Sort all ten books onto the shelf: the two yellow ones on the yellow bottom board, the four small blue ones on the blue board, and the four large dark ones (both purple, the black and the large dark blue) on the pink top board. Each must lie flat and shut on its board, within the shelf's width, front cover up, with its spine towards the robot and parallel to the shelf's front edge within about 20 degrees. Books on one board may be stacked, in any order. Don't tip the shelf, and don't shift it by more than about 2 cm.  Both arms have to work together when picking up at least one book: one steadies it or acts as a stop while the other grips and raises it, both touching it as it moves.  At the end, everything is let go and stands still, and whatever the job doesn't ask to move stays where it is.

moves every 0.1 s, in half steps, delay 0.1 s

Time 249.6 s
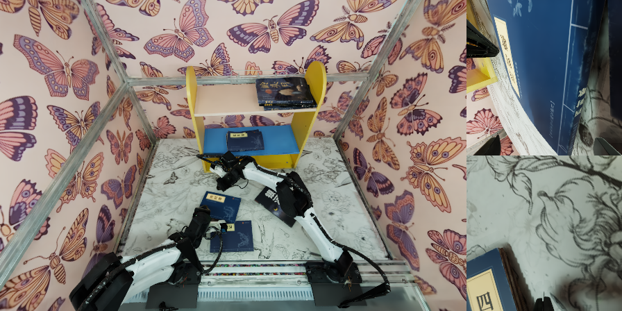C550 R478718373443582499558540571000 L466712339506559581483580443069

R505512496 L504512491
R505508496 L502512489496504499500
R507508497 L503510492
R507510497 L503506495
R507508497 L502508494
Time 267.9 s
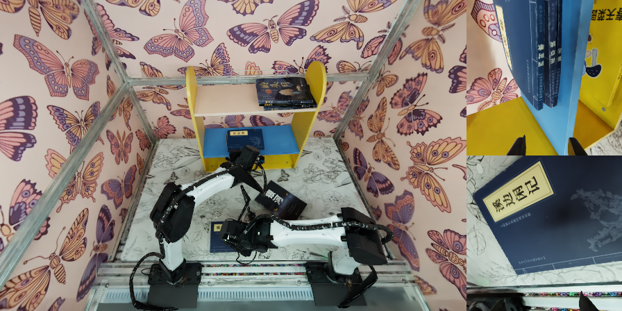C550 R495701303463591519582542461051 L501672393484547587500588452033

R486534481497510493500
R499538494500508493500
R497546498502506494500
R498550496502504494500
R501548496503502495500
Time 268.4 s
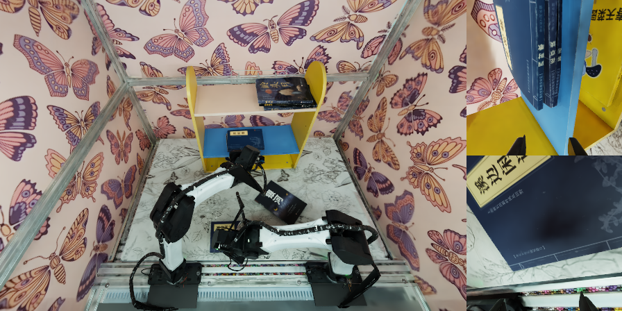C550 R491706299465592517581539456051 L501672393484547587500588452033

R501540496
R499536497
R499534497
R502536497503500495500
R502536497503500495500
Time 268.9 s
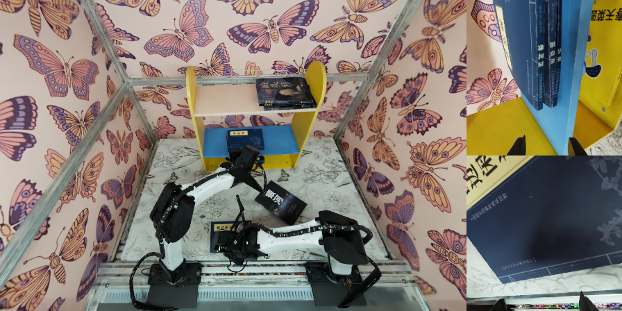C550 R491711299464592517580540456051 L501672393484547587500588452033

R502534497504500493500
R504528498504500493500
R505522496503500495500
R505518496503500495500
R505518496504500493500
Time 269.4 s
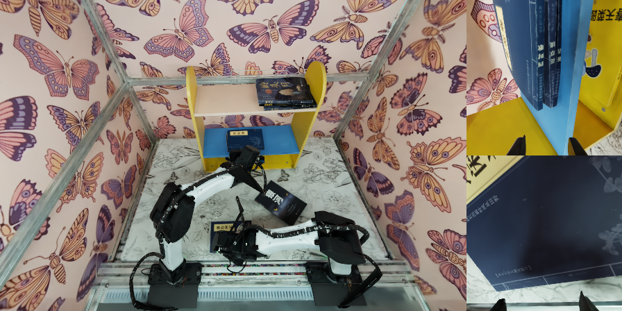C550 R491714299464592517580540455051 L501672393484547587500588452033

R505516496504500493500
R505516496504500493500
R506512499503500495500
R503508502
R502502504
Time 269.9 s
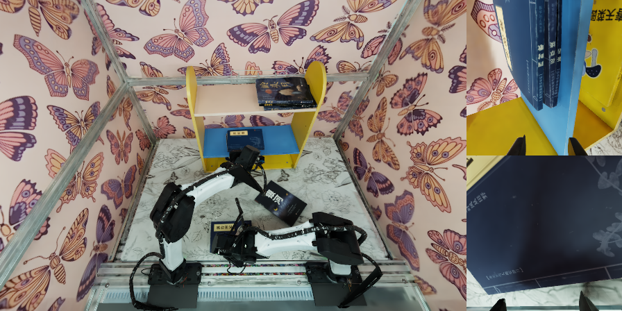C550 R491716298466592518581538456051 L501672393484547587500588452033

R503502502
hold
hold
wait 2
L496506495503494485500
L490512489505488470500
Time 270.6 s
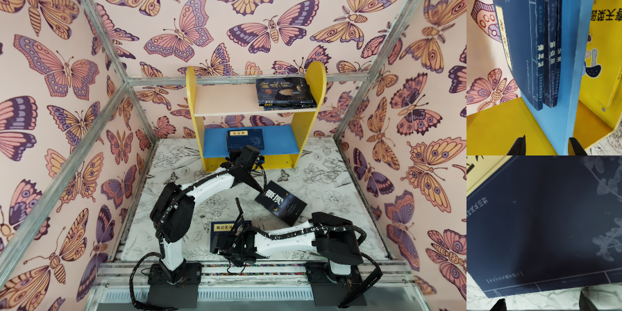C550 R491716299466592519581539456051 L501672392484547587500588452033

L485516486507482457500
L485506486511480447500
L489498488512478441506
L486496488514478438506
L485498490513476437505
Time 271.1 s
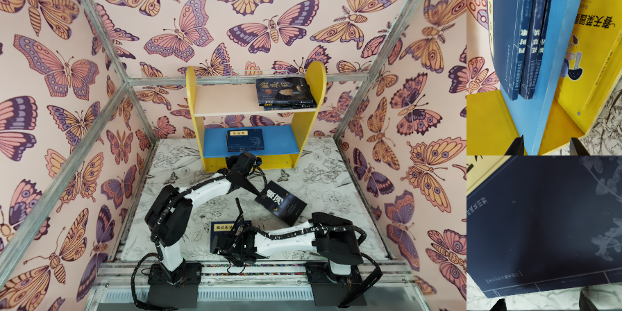C550 R491716299466592519581538456051 L499678388487549586524586455037

L484502492512476438500
L486500493512476438500
L486502493512476438500
L485502490510476437500
L484502492510476437500
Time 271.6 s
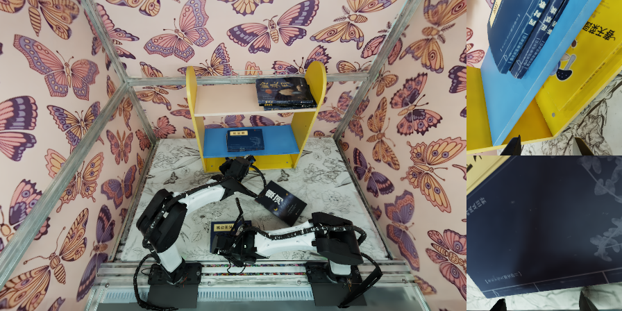C550 R491716299467592519581538456051 L496681385491549587556574464040

L484502492508476436505
L486502493508476436505
R497498512500498500500 L487502491507478438505
R495498523500494500500 L487502491507478438500
R494498534501496503500 L487504491507478438500
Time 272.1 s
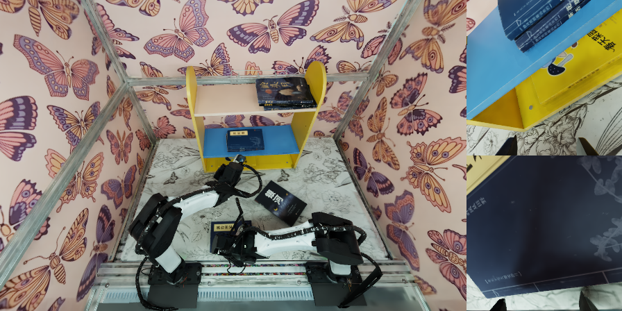C550 R491716299467592519582538456051 L492684382496549587582551475046

R493496543502498504500 L487504491507476438500
R492496552503504507500 L487504491504478438500
R489494557504506512500 L487504491504478438500
R489494564506508513495 L486502493504478438505
R491496568507510514495 L487504491503478440505
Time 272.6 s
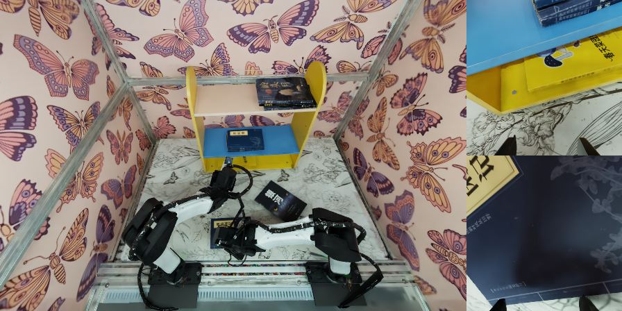C550 R492716306466592521580539455050 L489687378500549587597521488047

R490494570507510514494 L488506492503478440505
R489494572509510515500 L487506491502478439500
R488492573511510517500 L487506491502478439500
R488494573511510517500 L487504491502478439500
R487494575512512515495 L489506491501478441500
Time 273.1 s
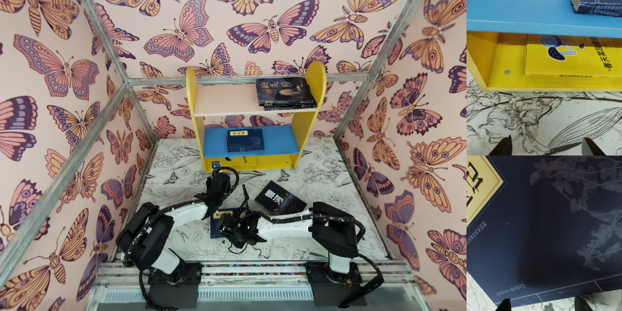C550 R492716318463589526573545449044 L485691375505549587599487502053

R487494578512512515495 L489506491501480441500
R487494578513512513500 L487506491498480441505
R488492581515512514500 L485506490498480441505
R488492581515512514500 L487506491498480441500
R487488582516512515500 L489508491498480441500
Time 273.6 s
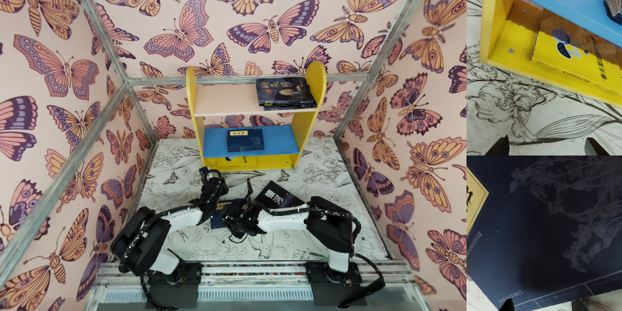C550 R492717329460586532566551445040 L482694372509549587588456516057

R486486584516514515495 L489510491496480440500
R485486586517514514495 L489508491496480440500
R484484587517514514500 L488506490495480442500
R484484587517514514500 L488506490495480442500
R487484589517514514500 L489508491495480442500
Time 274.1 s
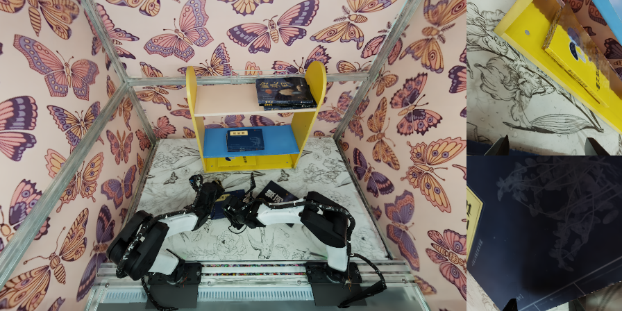C550 R492717340459582539559557442036 L478697368514549586566430529057

R488486588517514514500 L489510491495482442500
R488486585518514512500 L490510489494482443500
R489486579517512511500 L491506492493484448500
R491488566513510509500 L496498495497488457500
R492488559512508508500 L497498498497488460500
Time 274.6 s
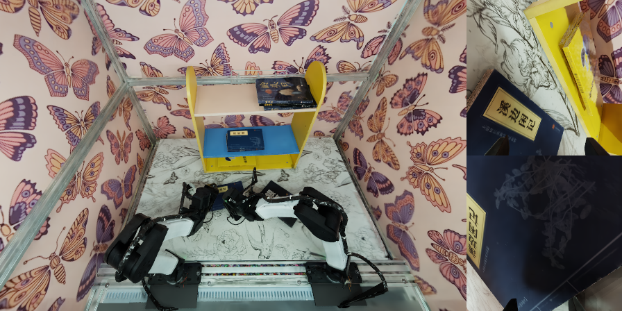C550 R491717351458578547551563442035 L475701365518549585539417540057

R494490553513508506500 L496502495497490465500
R493490551511506505500 L493504496496490466500
R494490546511506505500 L495502497497492472500
R496492543509504504500 L497500498497492472500
R496492538509504504500 L495500497496490469500
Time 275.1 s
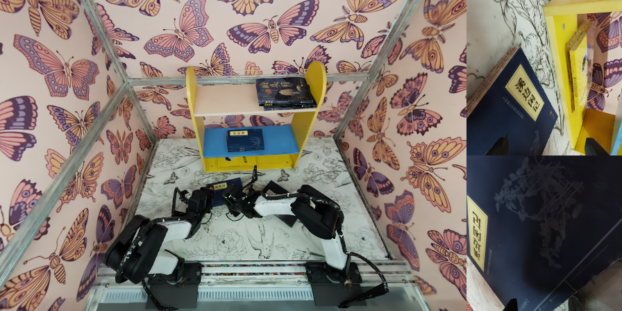C550 R490717357458575550548566441035 L473702364521548585517412545057

R498494537509504504500 L493504496495490468500
R497494534508502503500 L495502497496492473500
R498494532508502503500 L498498499498496482500
R498494529508502503500 L502496501500498488500
R499494528506502502500 L501496503502498494500
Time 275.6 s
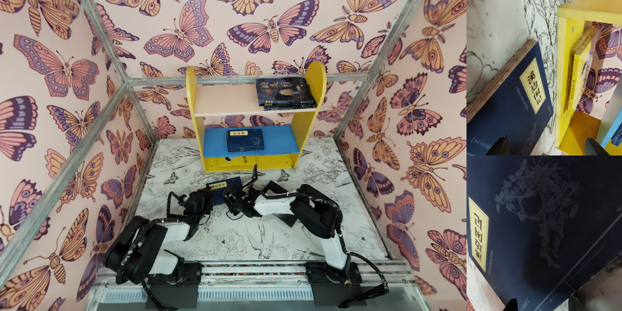C550 R490716358458575551547567442035 L472703362524548585502413549057

R499494528506502502500
R497494527506502502500
R497494522506502502500
R498494513
R497496508
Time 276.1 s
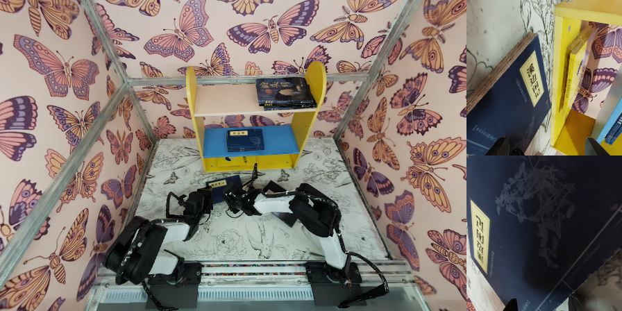C550 R490716361458574553546567442035 L472702363524546585499412548057

R498496503 L500504500
R498494503 L500504500
R499496502
R499496502
R499496502
R499496502
R499496502
R497496501
R497496501
R497496501
R497496501
R497496501
R497496501
R497496501
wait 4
R498502499 L524510504
R498504499 L547520509
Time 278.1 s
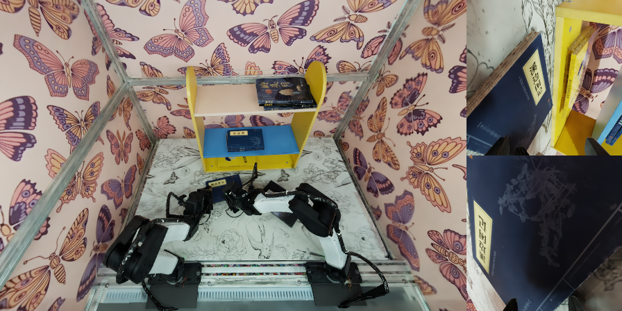C550 R490716362458573554546568443035 L472703363524547585499413548057

R500504500 L543512511
R501506503 L522488517509496497500
R500506507 L504468519514492493500
R500506514 L499472516513494494500
R499506521 L500476514510496495500
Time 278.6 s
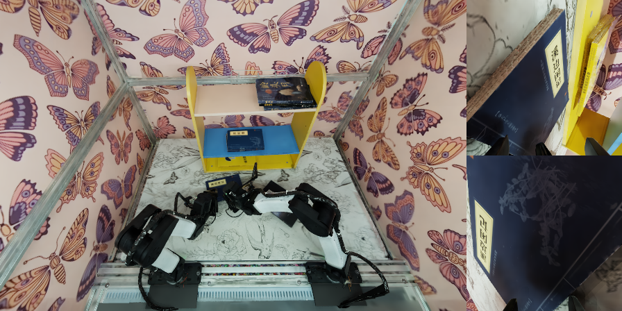C550 R490716362458573554545569443035 L478708362525550583502414551057

R501506524498502499500 L500480512508496495500
R502508523 L501486510507496497500
R501508520 L500490507
R503510517 L499494504
R503512517495498497500
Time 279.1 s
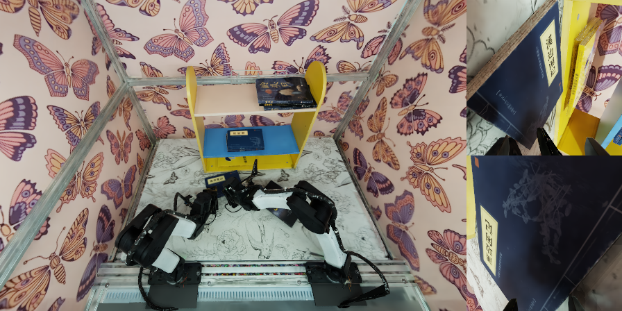C550 R489715368458571556543570443035 L478706364524546585499412548057

R507512519
R511512519
R513512520497500493500
R515510521497500493500
R515510521497500493500
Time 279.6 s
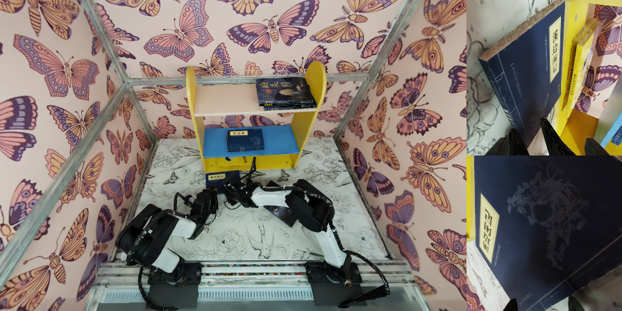C550 R487715370456571555543570443035 L478705364524546586499412547057

R516510515499500494500
R515512510
R515512510
R515512510
R515512510
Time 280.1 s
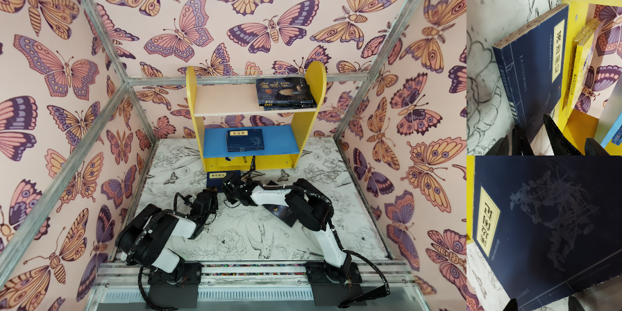C550 R487715372456572554544570443035 L478705364524546586499412547057

R515512510
R515512510
R515510510
R515508514
R513506516
R514504519
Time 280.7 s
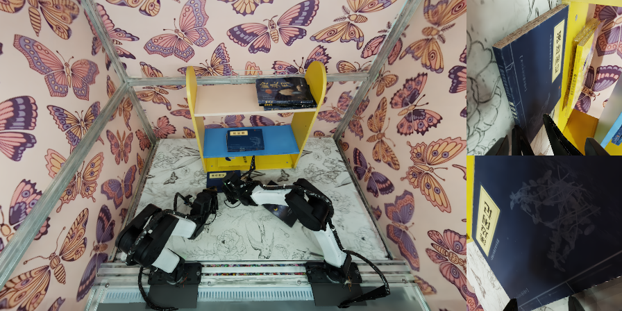C550 R487715372456572554545569444035 L478705364524546586499412547057

R514500523
R514498523499504497500
R514498526501506498500
R514494526502506497500
R513490528504506498500
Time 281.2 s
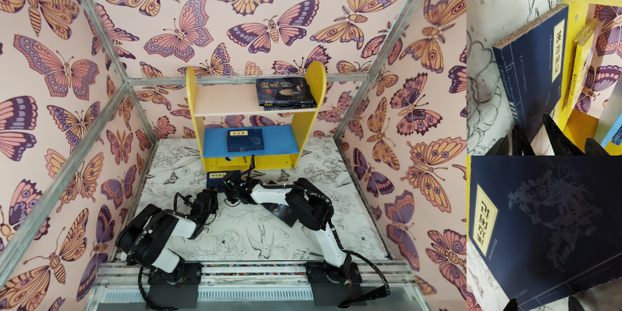C550 R487715372456574551546568443035 L478705364524546586499412547057

R514484530504508498500
R513476535506508499500
R514468538507508500500
R514458540507508500500
R513448542509508501500
